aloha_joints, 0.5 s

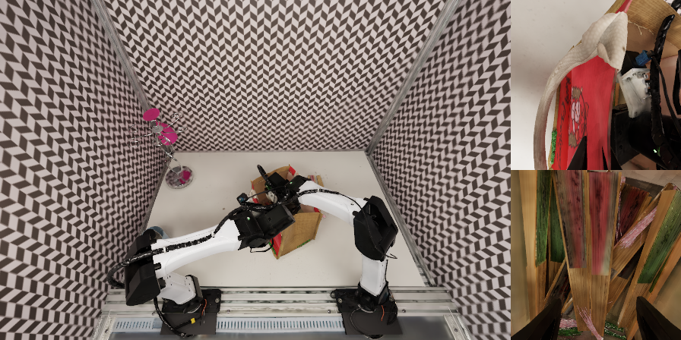R joints 44 111 88 -58 1 7, 290 -30 81, 11 8 -99, 60 -80 0, 69. L joints -65 81 67 -46 -36 -94, 236 45 193, 69 -10 -71, 42 -75 52, 12. Camera -114 70 872, 64 1 -77, 0 -100 -1
[-1.133, 1.414, 1.169, -0.808, -0.636, -1.634, 0.13, 0.765, 1.941, 1.535, -1.020, 0.020, 0.117, 0.73]

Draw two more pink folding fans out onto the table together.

[-1.133, 1.414, 1.169, -0.808, -0.636, -1.634, 0.00, 0.783, 1.937, 1.514, -1.006, 0.024, 0.132, 0.74]
